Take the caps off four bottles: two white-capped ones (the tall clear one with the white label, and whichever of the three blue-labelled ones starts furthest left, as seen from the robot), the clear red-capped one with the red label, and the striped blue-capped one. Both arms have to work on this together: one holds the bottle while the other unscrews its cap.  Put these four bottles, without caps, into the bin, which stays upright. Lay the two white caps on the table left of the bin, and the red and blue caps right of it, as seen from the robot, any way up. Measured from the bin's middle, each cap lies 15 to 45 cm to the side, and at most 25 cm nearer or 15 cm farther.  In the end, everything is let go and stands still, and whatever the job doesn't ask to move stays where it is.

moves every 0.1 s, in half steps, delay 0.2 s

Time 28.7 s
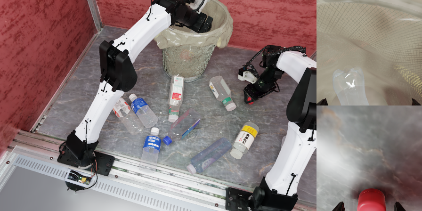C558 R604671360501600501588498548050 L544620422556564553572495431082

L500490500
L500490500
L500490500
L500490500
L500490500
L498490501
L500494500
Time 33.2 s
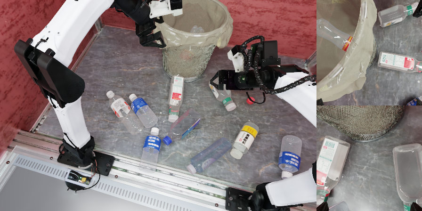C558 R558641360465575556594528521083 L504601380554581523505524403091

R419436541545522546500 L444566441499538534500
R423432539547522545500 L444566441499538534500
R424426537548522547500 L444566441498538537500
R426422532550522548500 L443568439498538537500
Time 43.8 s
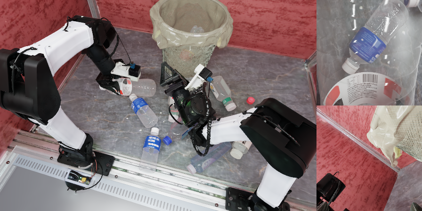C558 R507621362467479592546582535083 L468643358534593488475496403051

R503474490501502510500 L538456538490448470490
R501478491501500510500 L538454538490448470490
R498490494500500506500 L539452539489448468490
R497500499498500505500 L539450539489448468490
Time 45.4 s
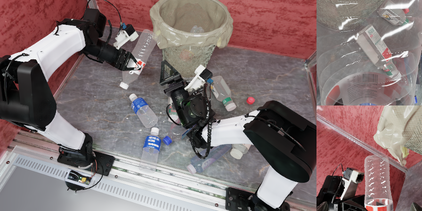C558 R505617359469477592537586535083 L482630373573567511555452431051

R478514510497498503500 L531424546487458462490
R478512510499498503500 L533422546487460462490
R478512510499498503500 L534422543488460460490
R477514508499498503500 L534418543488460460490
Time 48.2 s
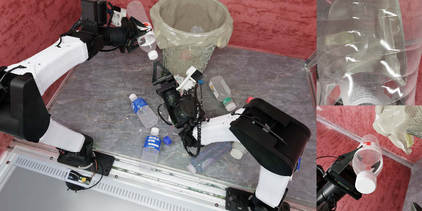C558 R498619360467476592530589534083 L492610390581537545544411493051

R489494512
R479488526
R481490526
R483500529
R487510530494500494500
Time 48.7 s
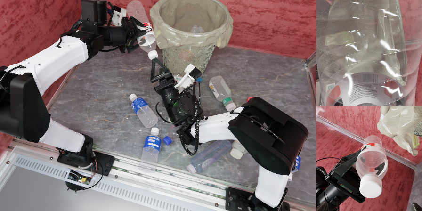C558 R496616362468474591528589535083 L492610390581537545544411493051

R486510532494498494500
R489510529494498494500
R494510525494498494500
R494512525494500494500
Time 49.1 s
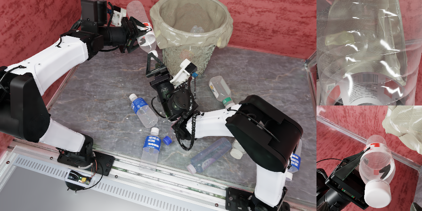C558 R493614365468473591527589536083 L492610390581537545544411493051

R493512523494500494500
R494512525496500495500
R496512525496498495500
R498512520496498495500
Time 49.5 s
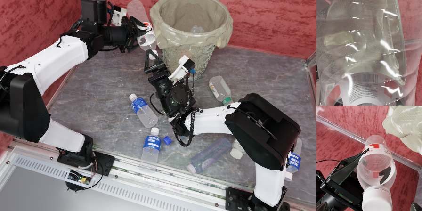C558 R492613368468474591528589535083 L493610390581536545544411492051

R500512513494498496500
R501510508494498496500
R501510508496498495500
R503508508
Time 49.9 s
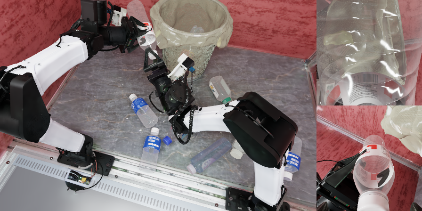C558 R492614369468474591528589535083 L493610390582536545544411492051

R503506508
R502504506
R501502504
hold
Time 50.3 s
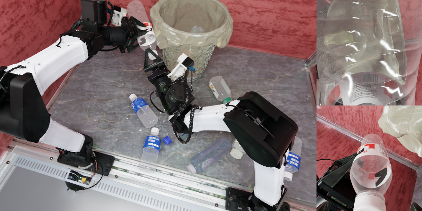C558 R492615370467476591529589534083 L493610390581537545544411492051

hold
R502496499
R502494499
R502494499
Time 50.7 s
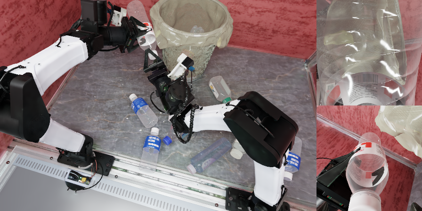C558 R492616370466477591530589534083 L493610390581536545544411492051

R502494499
R502494499
R502494499
R502494499
R502494499
R502496499
R502496499
R502496499
R502496499
R501496497
R501496497
R501496497
R499496498501502502460
R501496497501502502460
R502496499501502502460
R503496501501502502472
R502498499500500500481
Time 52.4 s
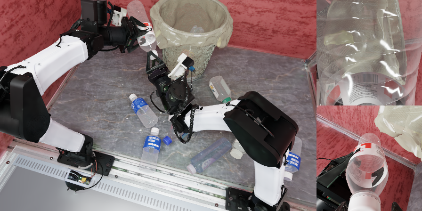C558 R492615371466477591530589534040 L493610390581537545544411492051

R503502501498502501486
R503502501498502501486
R503502501498502501486
R503500501
hold
hold
R503502503
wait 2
L500500500500500500536
L500500500500500500536
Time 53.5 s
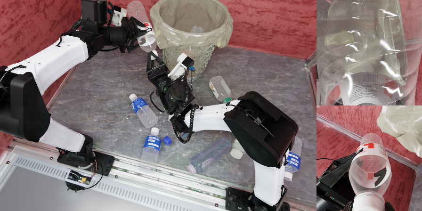C558 R492615370466476591529589534031 L493610390581537545544411492051

L500500500500500500526
R494496496
R492496496504494499490
R492494496504494499490
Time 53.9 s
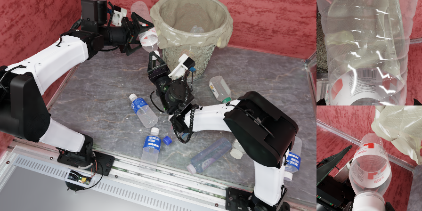C558 R493616371470478593530590531031 L493610390581537545544411492086

R492494496504494499490 L494494519
R492496494504494499490 L487488536
R494496496 L481484555
R497496497 L475492562
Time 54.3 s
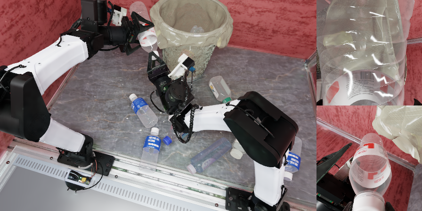C558 R492616371468478592529590532031 L493609391582536545544411492086

R501496497 L478500558493506505500
L482502551491510505500
L490508531493510505500
L491512522489516504500
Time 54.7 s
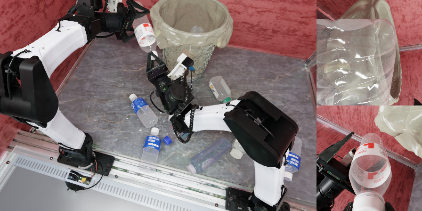C558 R492615370466477591529590533031 L489604402581535546543410491086

L493516517487518505500
L493514522487518505500
L493520515485520505500
L496522506483522506500
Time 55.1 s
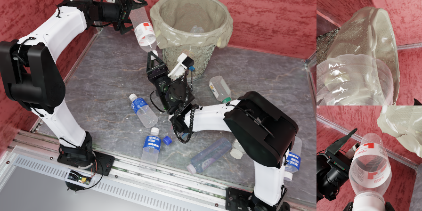C558 R492615370466476591529589534031 L487601409583536541544411490086

L497522503482524504500
R501504502 L497526497484520503500
R501504502 L498528494482522504500
R500504500 L498528494479526505500
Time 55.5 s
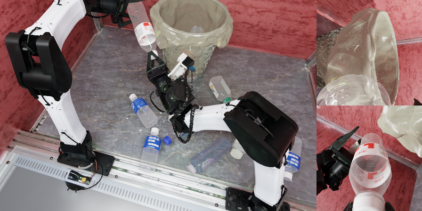C558 R492615370466476591529589534031 L486600413586539533545411489086

R500504500 L499524496482522504500
R501504502 L499530490478524503500
R501506502 L500532481475526502500
R501506502 L500528483479522501500
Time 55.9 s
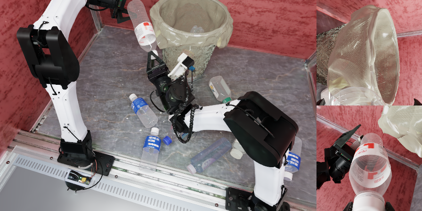C558 R492614370466476591529589534031 L486600416588542524546412488086

R501506502 L498534475479514501500
R500506500 L498534471478508499500
R500504500 L500524477483506500500
R500506500 L500520483487504498500
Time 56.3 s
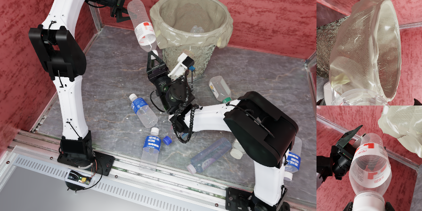C558 R492614370466476591529589534031 L486601416588544516546412487086

R500504500 L499520485487504498500
R500504500 L501518489489504498500
L500516494491502499500
L499514498494500500500
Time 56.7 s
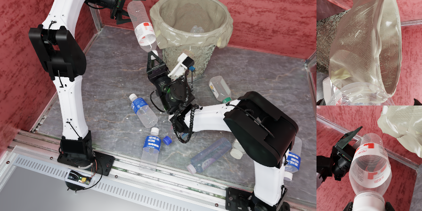C558 R492615370466476591529589534031 L486601414589544513546412490086

L499512503
L499508504
L499502504
L499502504
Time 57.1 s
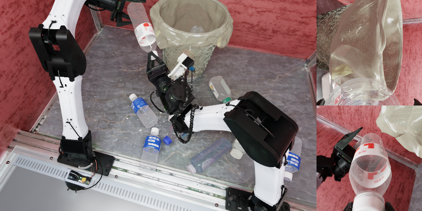C558 R492615370466476591529589534031 L486603413589544511545411492086

hold
hold
hold
hold
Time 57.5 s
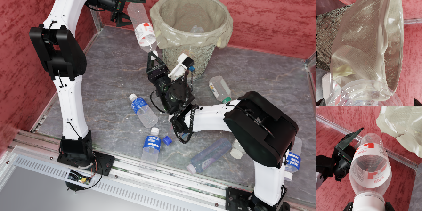C558 R492615370466476591529589534031 L486604413589545511545411493086

hold
L501498502502500499460
L501498502502500499460
L501498502502500499465
L501498502502500499482
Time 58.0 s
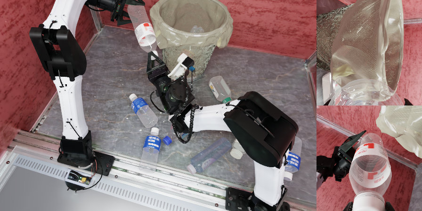C558 R492615370467476591529589534031 L486604413589545511545411493059

L501498502502500499482
L500498500502500499482
R500500500507508477490
R500500500516514454490
R500502500531526417490
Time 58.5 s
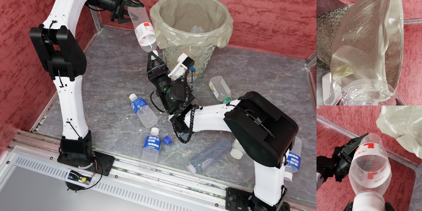C558 R492615370467476591530589534031 L486604413589544511545411493051

R498502501542536388490
R498502501549542367490
R498500501555544358490
R500500500555546354490
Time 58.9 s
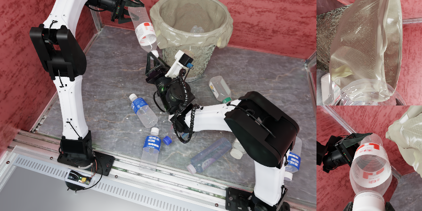C558 R493616371468476592563567539031 L486604413590543510544411492051

R497498499557546353490
R497498499557546353490
R497496499557544353490 L499496498
R497494497557544353490 L501496497
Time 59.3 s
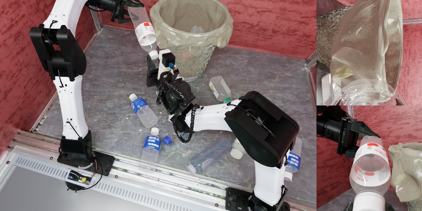C558 R497617373470475592595499531031 L486604413589544511544411492051

R495492498557544353490 L502496495
R498494488542532395490 L504496494
R502496480527518436490 L506494492
R501496478515508469490 L506494492
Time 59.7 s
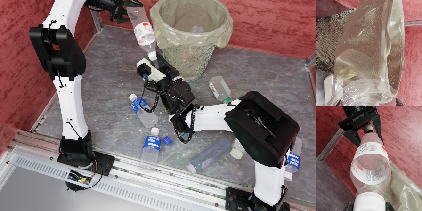C558 R499616373470473591572431504031 L484604414589545512546411492051

R501494478508502487490 L506492492
R499494479507500495490 L504492492
R500496477 L502492495
R500494475504498505490 L502492495
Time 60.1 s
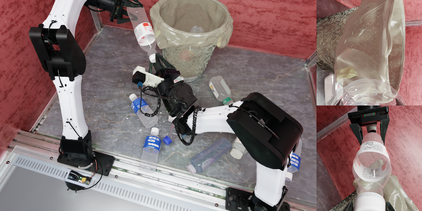C558 R501616371468474591555417495031 L485605414588545512546412493051

R502490474505498507490 L501490497
R501484478505498509490 L502490499
R501480485505498509490 L502490499
R499480490505500509490 L500492500
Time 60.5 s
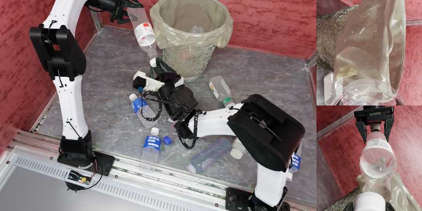C558 R501618368467475591553415496031 L485605413588545511546411494051

R499482492505500509490 L500494500
R497484492505498509490 L500494500
R497484492505498509490
R497488492503498508490
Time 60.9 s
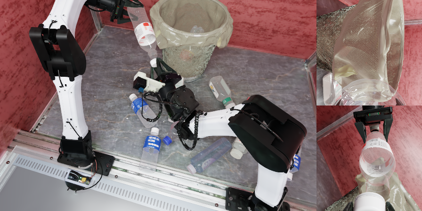C558 R501617368468474591553416495031 L485604413589544511545411493051

R496492495
hold
hold
hold
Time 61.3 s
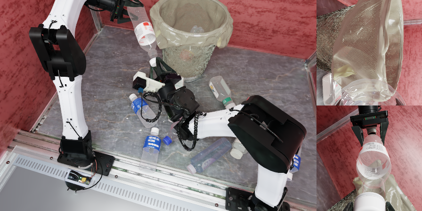C558 R501616367468472590555417494031 L485604413589544511545411493051

hold
R498504505494500502490 L503490503
R495508510491500503490 L506480504502498499490
R486520522477502506490 L515456507504494494490
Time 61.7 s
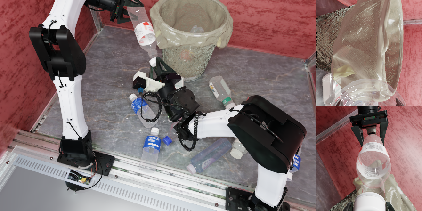C558 R501616367468472590556418494031 L485603413589544511545411492051

R478532533465502508490 L523450511500490494490
R479526531467502507490 L521458512497490492490
R477536531461502509490 L525442517504486492490
R476546534455504509490 L527438522506484492490
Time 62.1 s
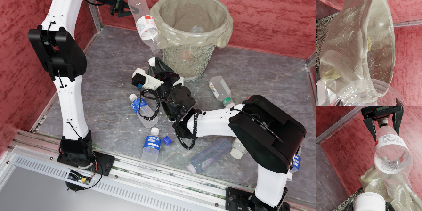C558 R499618369470479593560420501031 L487596414590541515543410489051

R478540529462504507490 L521452524504484494490
R476546529458504508490 L526448533509482495490
R476560529451504506490 L529450541511478496490
R472568535444504509490 L539450552516476497490
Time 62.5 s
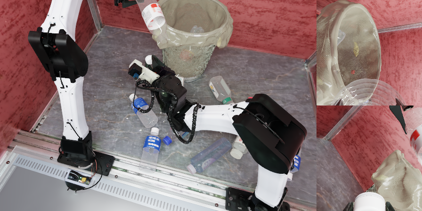C558 R496621373472492596566426513031 L492586414591536519539409486051

R472578535440506510490 L549456561518474496490
R474596534437506507490 L554476570520472497490
R476616534432506505490 L555504585516472499490
R479628532429506503490 L555532591516472503490
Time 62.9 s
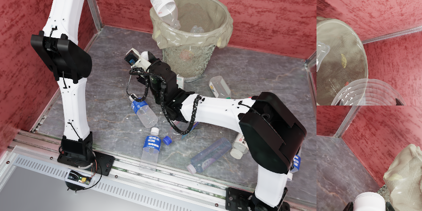C558 R492621377473508596574438526031 L499572415591530529537410476051

R482628527429506503490 L555540591520474508490
R488622525430506505490 L555550580524478513490
R490618520430506505490 L558552571529482516490
R491618516430506505490 L558562558531488523490
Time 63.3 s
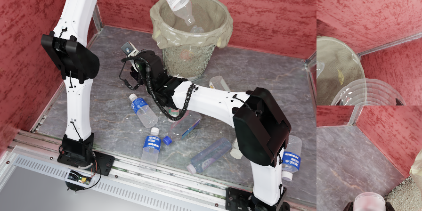C558 R486629381474530592579453539031 L509571421589527537539413470051

R491618511430506505490 L560572551533490527490
R493622505430506505490 L563584548532494531490
R496624501428508506490 L564590544533496533490
R499626496429508508490 L564596539533498535490
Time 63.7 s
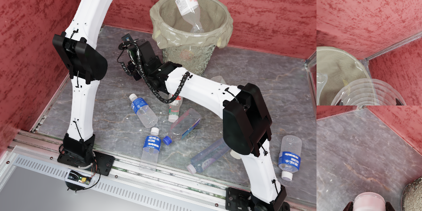C558 R482636385472550582584472546031 L518575422586529541546422458051

R500626494431508507490 L563598535534498537490
R504630488434506506490 L562602532532500538490
R506630485436506505490 L562606532533500539490
R507634485446504502490 L560616532531500540490
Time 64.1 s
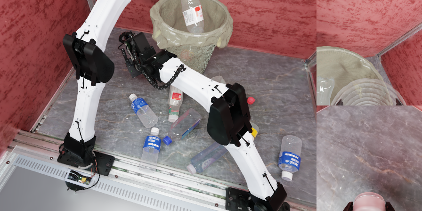C558 R478645387469566568588493547031 L528583420584535541554437444051

R508636487454502501490 L557622531526500540490
R510634486465500495490 L552624529524502538490
R507620491475498494490 L546618529521500535490
R507594495483498493490 L531604529514498529490
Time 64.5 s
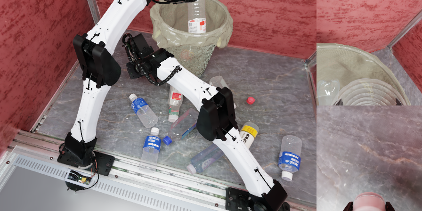C558 R477657387467576556589507544031 L537592418581542541558456432051

R506570498488498496490 L527596529510496524490
R506558500492498494490 L522588528507496521490
R507556502492498496490 L522588526507496519490
R508560499492498494490 L521584524504496518490
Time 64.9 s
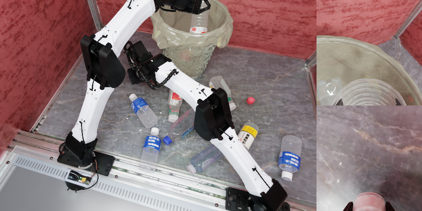C558 R477665386467579551590509544031 L542599416578548541559468426051

R510564499489498493490 L519580525503494516490
R513568495489498491490 L517570526503494514490
R513568495489498491490 L515570525502494512490
R513564495489498491490 L517572524500494513490
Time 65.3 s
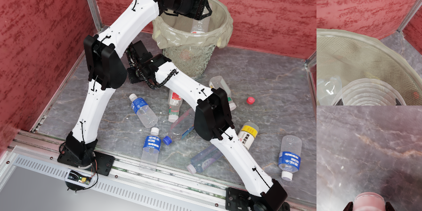C558 R476665387466578552589509544031 L544603415576551540559473424051

R513562495489498493490 L517576524500494513490
R513562495489498491490 L515566525502494512490
R513564495489498491490 L511564526499492511490
R513562495489498491490 L508562529499492509490
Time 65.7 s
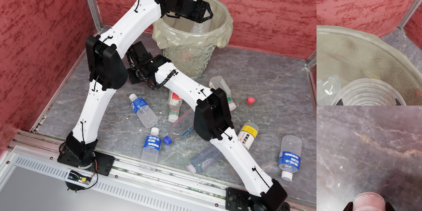C558 R476665387466578552589509544031 L546606415575552540558475423051

R513552494489498493490 L506562530499490509490
R511530496492498494490 L506562530499492509490
R508504497 L506562530499492509490
R502492499 L507550525498492507490
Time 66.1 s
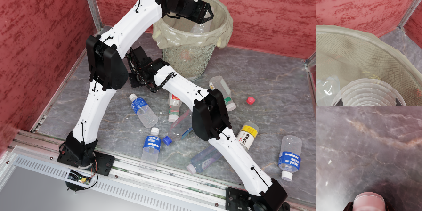C558 R477673387468581549590509543031 L546606414575553540558476422051

R499494498502498499520 L504534518499494504533
R499496496502498499520 L503512509500496500533
R497496499502500499515 L501494502501498497524
R498494501 L502488499
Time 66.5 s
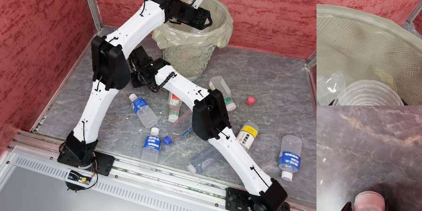C558 R478674387469582548590508543041 L547615418571557541562478425070

R497488503 L501490497
R499488503 L499492496
R499488503 L499492496
R499488503 L499492496
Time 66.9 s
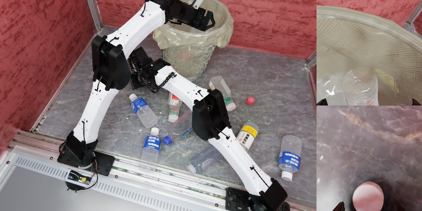C558 R479675386470583547590508543049 L547615418571556542562478424083

R499488503 L499492496
R501488502 L497492497
R501488502 L497492499
R500488500 L497494499
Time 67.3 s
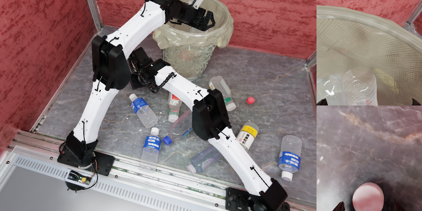C558 R478675387470583548590508543049 L547615418571556542562478425083

R500488500 L497492499
R500488500 L497494499
R501490502 L497494499
R501494502 L497492499
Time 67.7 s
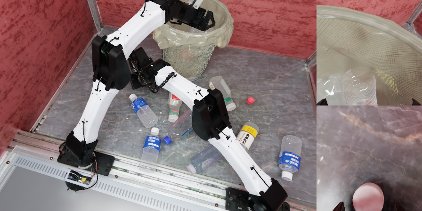C558 R478675387469582548590508543049 L547615418571556542562478425083

L497494499
L497492499
L500494500
L499494498
